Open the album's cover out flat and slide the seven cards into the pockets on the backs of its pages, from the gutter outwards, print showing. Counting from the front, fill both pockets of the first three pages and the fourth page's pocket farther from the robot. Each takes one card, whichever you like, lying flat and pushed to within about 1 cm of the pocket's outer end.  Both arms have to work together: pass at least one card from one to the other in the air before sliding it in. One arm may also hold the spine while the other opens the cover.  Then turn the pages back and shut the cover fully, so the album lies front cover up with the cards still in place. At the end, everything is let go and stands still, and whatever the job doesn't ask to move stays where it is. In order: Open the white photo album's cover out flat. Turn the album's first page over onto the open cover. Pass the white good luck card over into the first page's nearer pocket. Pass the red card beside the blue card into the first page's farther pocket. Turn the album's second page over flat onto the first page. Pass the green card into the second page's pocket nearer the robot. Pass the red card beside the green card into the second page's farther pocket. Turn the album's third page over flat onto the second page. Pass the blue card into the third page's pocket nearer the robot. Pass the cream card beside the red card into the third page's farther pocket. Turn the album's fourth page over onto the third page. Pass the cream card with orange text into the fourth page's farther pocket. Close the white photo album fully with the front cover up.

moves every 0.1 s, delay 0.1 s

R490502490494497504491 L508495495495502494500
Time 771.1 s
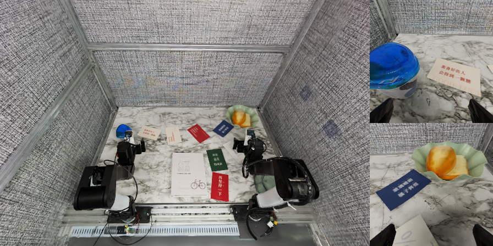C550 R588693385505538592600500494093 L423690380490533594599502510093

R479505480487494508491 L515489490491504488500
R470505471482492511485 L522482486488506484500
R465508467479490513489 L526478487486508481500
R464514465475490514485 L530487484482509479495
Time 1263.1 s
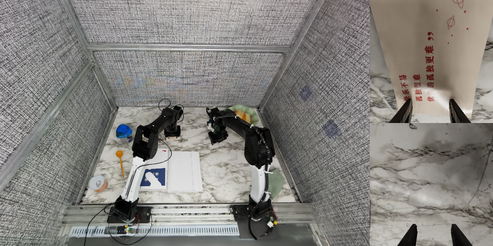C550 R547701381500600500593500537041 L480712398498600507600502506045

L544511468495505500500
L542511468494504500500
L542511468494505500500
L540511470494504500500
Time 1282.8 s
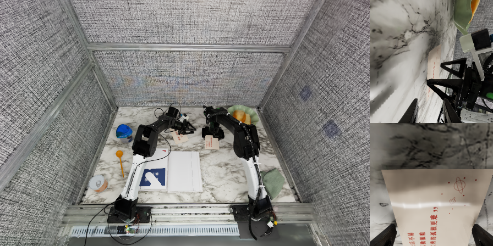C550 R544711395503600500600497492091 L516703406592540494540408498031

R497509498
R497510497498501500500 L502499500
R498511496
R498512496497501500500
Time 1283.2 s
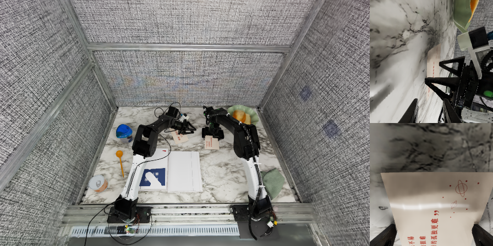C550 R544712396503600501600497492091 L516702406591540493540408497031

R498513495496501500500 L500503500
R498513495496501500500 L500504499
R498513495496501500500 L500505499
R498513495497501500500 L500505499
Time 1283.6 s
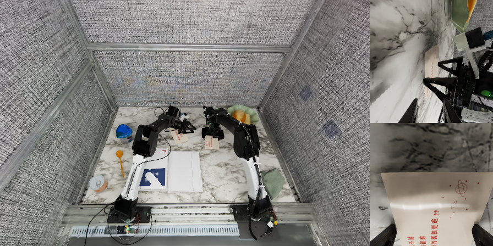C550 R544712396503600501600497492091 L516701406591540494540408496031

R498513495497501500500 L500505499
R498513495496501500500 L501505499
R498513494496500499500 L500505499
R499513495496500499500 L500505499
R499512496497500499500 L500503500
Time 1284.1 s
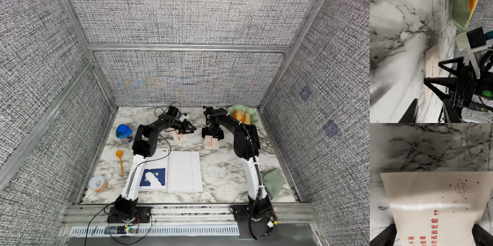C550 R544712396502600501600498491091 L516702406591540493540408496031

R499512496497500499500
R499512496
R499511496
R499511496
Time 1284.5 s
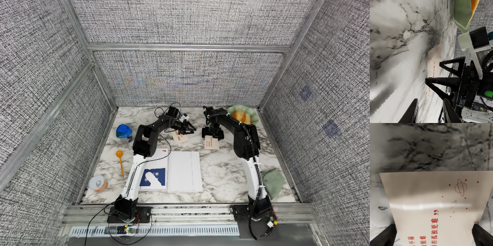C550 R544712395502600500599498490091 L516702406591540493540408497031

R499512496
R499511497
R499511497
R499511497
R499511497
R500512496497499498495
R501512497497499498495 L500499500
R501512496497499498495
R501512496497499498495
R502512496497499498495
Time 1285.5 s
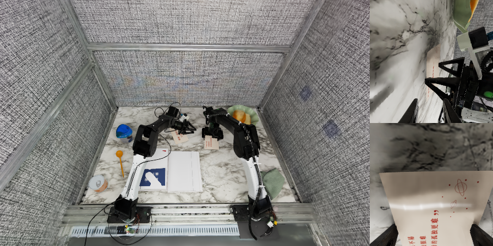C550 R544712396502600500600498490086 L516702406592540493540408496031

R502513496497499498495
R503512495497499498495
R503512495496499499495
R503512495496499501495 L505501499
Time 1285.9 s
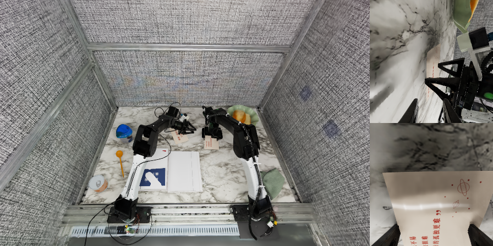C550 R543712396502600501600498491081 L516702406592540493540408496031

R503511495497499502495 L509503499
R504511495496500504495 L513505500
R503511494496500506495 L518508499
R502509493496499509495 L521510498
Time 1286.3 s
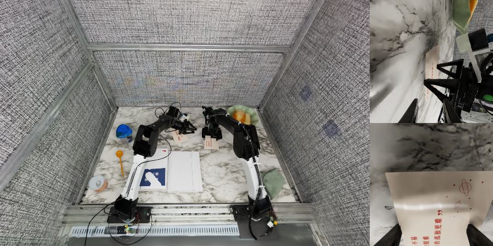C550 R543712396502600502600499491077 L517702406592539493539408497031

R502508492496499511509 L521511499
R502506493496499514495 L519510502
R502506493495499514495 L516509504
R502506493495499513495 L511508505501497501500
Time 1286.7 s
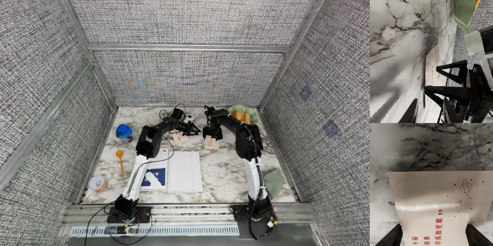C550 R542711396494600503599506491075 L524705404592538491538408497031

R502506493495499512495 L509507505501497501500
R503506493496499512495 L509507504501497501500
R503505493496499512495 L509509503501498502500
R504504493497499514509 L510511502501498502500
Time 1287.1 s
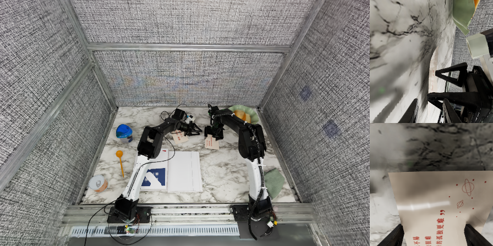C550 R542710395483599503598517491072 L527705404592537491537407497031

R504502493497499516500 L511511502501498502500
R504504493497499513500 L508508503501498502500
R503506493496498508500 L505506504502498502500
R503508493496498504500 L503504505502497502500
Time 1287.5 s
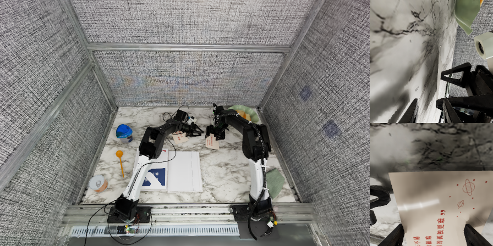C550 R543708395472596504596528491072 L529707404592537491537407497031

R503509493496498502500 L502504505502497502500
R503509493496498502500 L501504504501498502500
R503509493496498502500 L501505503
R503509493496498502500 L501504502
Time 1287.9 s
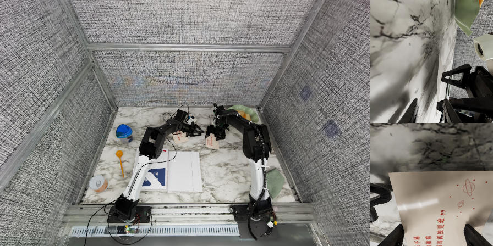C550 R543708395471596504595529491072 L529707404592538492538407497031

R503509493496498502500 L501504501
R503509493496498502500 L501503501
R503509493497498502500
R503509493497498502500
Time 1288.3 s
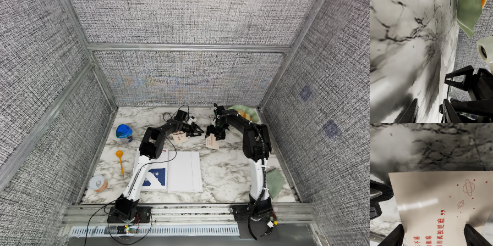C550 R543708395471596503595529491072 L529708405592539493539408497031

R503509493496498501500
R503509492496498501500
R503509492496498501500
R504509493496499501500
R504509493496499501500
R504509493496499501500
R504509494496499501500 L506500499
R504509494496499501500 L512501499500501500500
R504509494496499501500 L520501497
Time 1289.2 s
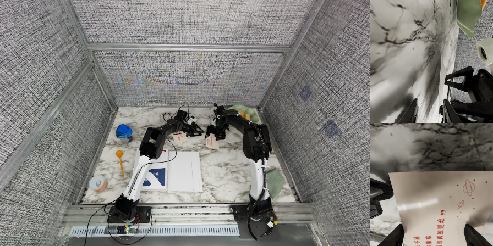C550 R543708395471596504595529491072 L530708405592539493539408496031

R504509494497499501500 L525502496
R504509494497499501500 L522503496
R504509494496499501500 L517502498
R505509493496499501500 L509501501500499500478
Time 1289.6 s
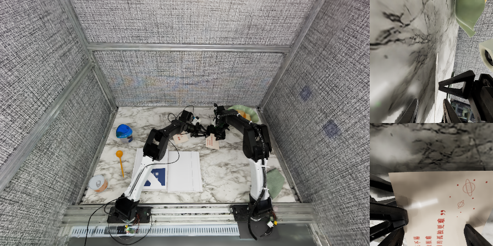C550 R543708395471596504595529491072 L537708404592539491539408496031

R505509493496499501500 L506500501500499499478
R504509493496499501500 L504499501501500499481
R504509493496499501500 L502501501501499500493
R504509493496499501500 L501503501
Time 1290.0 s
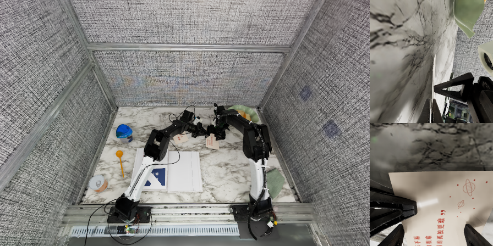C550 R543708395470595503595530490072 L539707404592538491538408496002

R505509494497499500500 L500504501
R505510494497499500500 L500504501
R506510494496499500500 L500505501
R506510493496499500500 L500504500
R507501493496499500514 L500504500
R509493493497499499512 L500504500
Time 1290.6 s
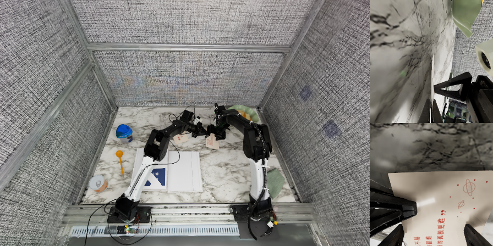C550 R543708396468595503594532490077 L539707404592537491537407496001

R513479494497499499514 L498498500
R517467494497499498508 L496493500
R515457498500499499505 L492480500
R515451503503499500500 L488467501
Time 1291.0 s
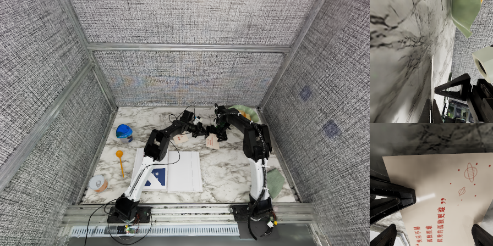C550 R543705393469595498595530489090 L539707404593537491537407496001

R519447497505503505495 L485447497
R522440491507506511495 L483429492
R523432488510509516491 L483431487500494495500
R521426488513511519494 L481438485500488491500
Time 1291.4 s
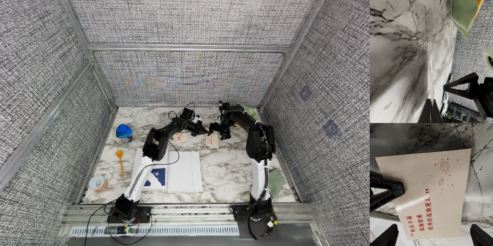C550 R548698391466594497593534484085 L537701402590542493542409500001

R512437494513508516500 L485453490501488490500
R509442494512508517494 L487456498504485487500
R509443494512509518494 L486457498505483485500
R508451494511508515500 L487459496504486486500
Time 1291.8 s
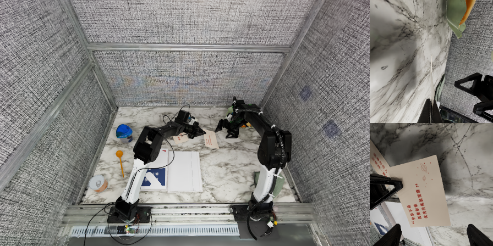C550 R553685386453588506585547477078 L531697395591540504540409511001

R507444491513509516494 L488450497506484484500
R504441488515510518494 L486445497508482483500
R499441479515512520492 L480449488506479483500
R496440476516513521495 L480449487506477483500
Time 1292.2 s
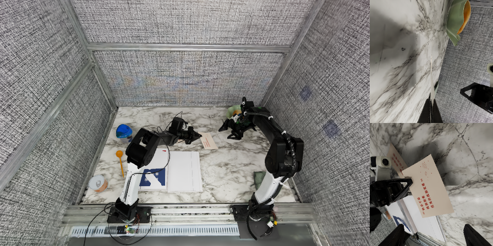C550 R555676381442580515575560470070 L525696390591536521531407522001

R488446475517513522493 L482449487507476482500
R483453477517513522495 L481450487507476482500
R477465480517514522500 L479451488506475482500
R473471486517514522500 L477452489506475482500
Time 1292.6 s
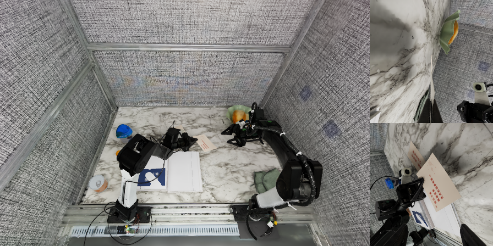C550 R552669367431566531555575463063 L517693381584528545515406530001

R468477491518513522500 L478453490506476483500
R471477499519513520500 L480456492506479484500
R476475506519512518500 L483459494505482485500
R487468514518510513500 L489464499506488488500
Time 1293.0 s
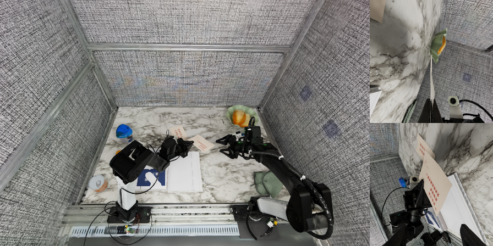C550 R543674359425554538540583460063 L511689376575522562502405532001

R491466516519510511500 L491468500505490490500
R493467513518509509500 L492470499505492491500
R492472507517508508500 L492472496504493492500
R493472507516507508500 L494473495505495492500
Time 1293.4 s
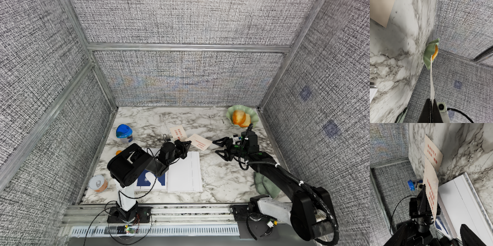C550 R538675359424546546530587461063 L508687374568519571493405532001

R495471509516507507500 L496473496505496492500
R496470509516506507500 L497475497504496493500
R496470508516506507500 L497475497504497493500
R496470507515506507500 L497475496505497493500
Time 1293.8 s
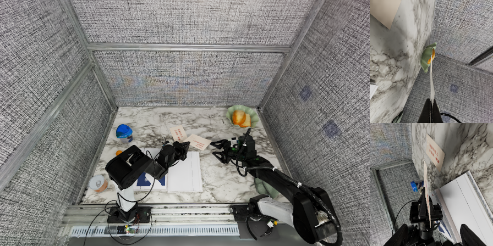C550 R536677358424542549525589462063 L506686373563517575488406531001

R498470507515505506500 L498477496504498494500
R500468509515505505500 L500478498504499494500
R502467510514504504500 L501477500505501495500
R502468509514503504500 L501478500505502495500
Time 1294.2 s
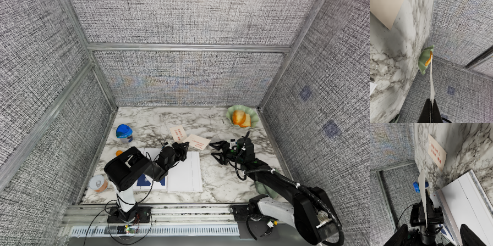C550 R534678358424540552521590462063 L505685372560516578485406531001

R502469507513502503500 L502479499505502496500
R502469507513502503500 L502479499504503496500
R502474506511502502500 L502482500504503496500
R501482505508501501500 L502488500503502497500
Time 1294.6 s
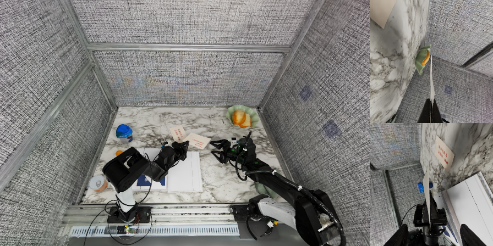C550 R534673358424534555519593468063 L505682372560513579483406528001

R501490504504501500500 L503496499
R500495503 L502499500
R500495502 L502501500
R500496502
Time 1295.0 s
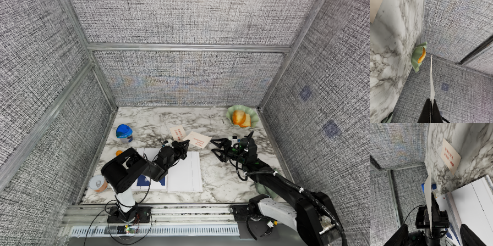C550 R535671359425532558518594471063 L505679372562510578482405527001

R500497501
hold
hold
hold
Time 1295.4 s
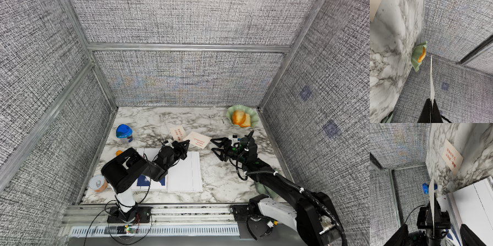C550 R534670360425531558518594473063 L506679372562510578482405527001

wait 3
R494503504500499500494
R488506508500499500494
R483508512500499500491
R480509514500500500494
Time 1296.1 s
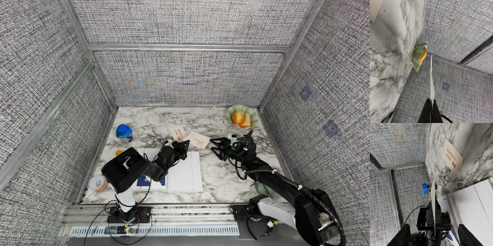C550 R533671361424532557519594472056 L506680372562510578482405527001

R486503511501501501480
R493499508502502501483
R498497505501502502491
R498499503
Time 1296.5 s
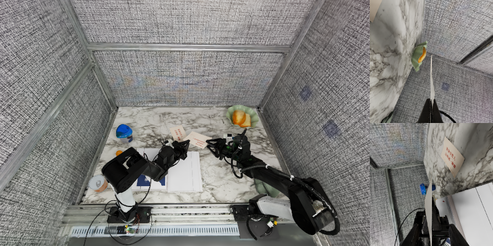C550 R529673363424532557520594474036 L506680372562510578482405527001

R498500502
R498501501
R498502501499500501481
R498502500499500500481
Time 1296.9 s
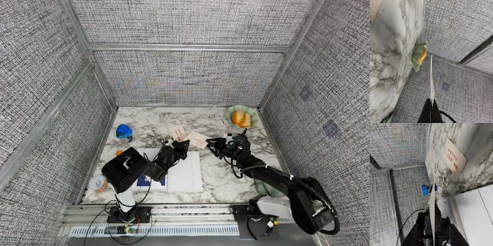C550 R529672364425531558519595474032 L506680372562510578482405527001

R499502500499500500489
hold
hold
hold
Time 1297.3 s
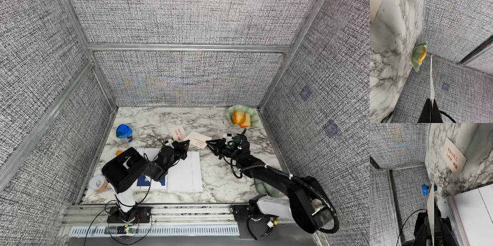C550 R529673364424531558519594473018 L506680372562510578482405527001

R500500500500500500483
R500500500500500500483
R500500500500500500494
hold
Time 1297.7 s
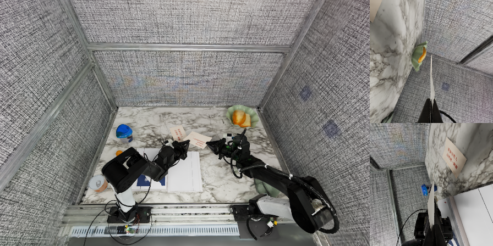C550 R529673364424531558519594473001 L506680372562510578482405527001

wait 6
L500500500500500500520
L500500500500500500520
L500500500500500500515
hold
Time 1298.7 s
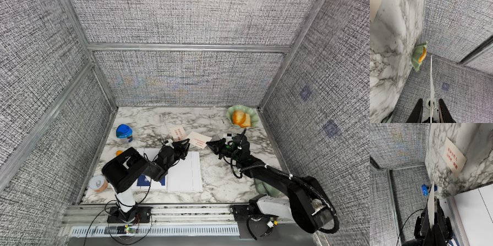C550 R529673364424531558519594473001 L506680372562510578482405527020

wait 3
L491499488
L481497477
L475497470
R494502498501496499500 L468496472499503505500
